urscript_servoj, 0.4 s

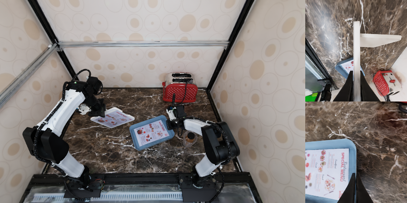R joints 17 91 44 -12 -9 1, 339 -177 54, 44 30 -84, 34 -93 -15, 2. L joints -13 94 96 -84 6 -103, 301 221 228, 11 -13 -98, 99 1 11, 14. Camera -147 -51 861, 65 -1 -76, -1 -100 1
servoj([0.2891, 1.5912, 0.7755, -0.2034, -0.1595, 0.0198]) # right
rq_move(249) # right
servoj([-0.2202, 1.6350, 1.6726, -1.4689, 0.1115, -1.7971]) # left
rq_move(217) # left

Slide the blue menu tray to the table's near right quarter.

servoj([0.2897, 1.5526, 0.7600, -0.1960, -0.1932, 0.0339]) # right
rq_move(255) # right
servoj([-0.2175, 1.6324, 1.6687, -1.4608, 0.1138, -1.7901]) # left
rq_move(255) # left
